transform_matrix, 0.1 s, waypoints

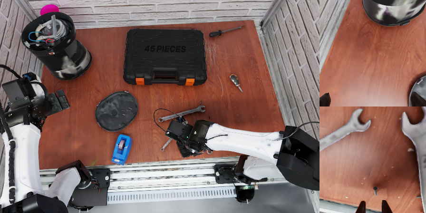R 102 -110 36, 0 1 -100, 34 -94 -1, 18. L 269 404 165, 53 18 -83, 34 -94 1, 94. Camera -21 19 856, 35 -2 -94, -4 -100 1
right matrix: 0.940 0.340 -0.003 0.102 0.340 -0.940 0.006 -0.110 -0.001 -0.007 -1.000 0.036; gripper: 0.018
left matrix: 0.775 0.340 0.532 0.269 0.287 -0.940 0.183 0.404 0.563 0.011 -0.827 0.165; gripper: 0.094

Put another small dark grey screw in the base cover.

right matrix: 0.942 0.336 -0.013 0.105 0.336 -0.942 -0.004 -0.110 -0.014 -0.001 -1.000 0.019; gripper: 0.019
left matrix: 0.778 0.341 0.527 0.268 0.286 -0.940 0.186 0.404 0.559 0.006 -0.829 0.164
